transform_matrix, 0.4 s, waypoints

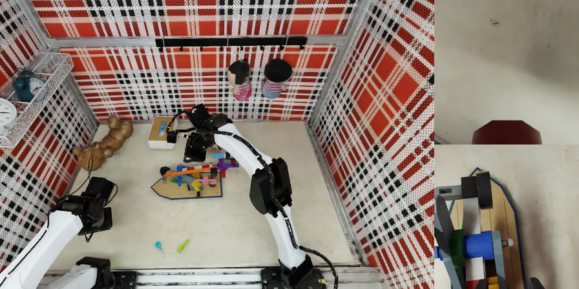R 391 48 179, 8 56 -83, 100 -7 5, 29. L 162 352 105, 17 38 -91, 33 -89 -32, 40. Camera -133 -64 879, 64 0 -77, -1 -100 -1
right matrix: 0.028 0.996 0.082 0.391 0.828 -0.069 0.556 0.048 0.559 0.052 -0.827 0.179; gripper: 0.029
left matrix: 0.930 0.327 0.169 0.162 0.243 -0.891 0.384 0.352 0.276 -0.316 -0.908 0.105; gripper: 0.040

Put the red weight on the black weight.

left matrix: 0.908 0.219 0.358 0.181 0.025 -0.880 0.475 0.342 0.419 -0.422 -0.804 0.116; gripper: 0.000
